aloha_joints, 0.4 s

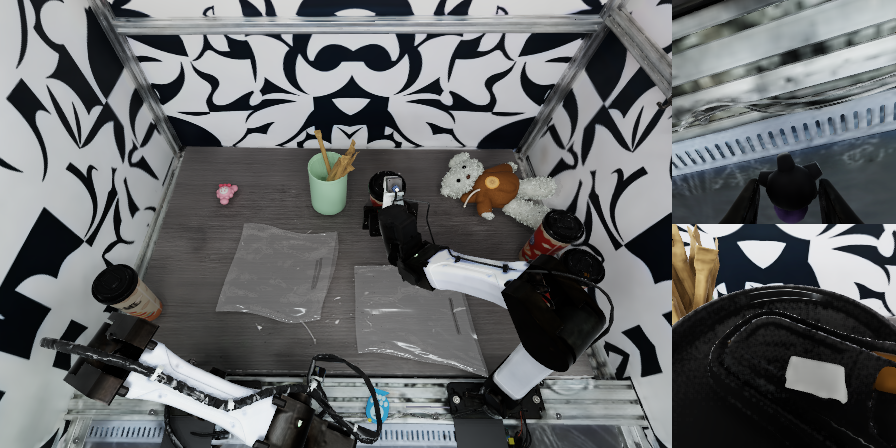R joints 39 98 52 23 33 12, 422 -79 155, 94 6 -34, 8 -100 2, 76. L joints -109 79 49 -60 0 -92, -69 108 63, 0 1 -100, -28 -96 -1, 35. Camera -87 41 854, 54 0 -84, 1 -100 0
[-1.901, 1.378, 0.861, -1.046, 0.007, -1.612, 0.40, 0.683, 1.716, 0.914, 0.393, 0.572, 0.208, 0.86]

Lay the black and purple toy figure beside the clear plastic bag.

[-1.834, 1.366, 0.852, -1.066, 0.020, -1.535, 0.27, 0.686, 1.684, 0.882, 0.388, 0.599, 0.223, 0.86]
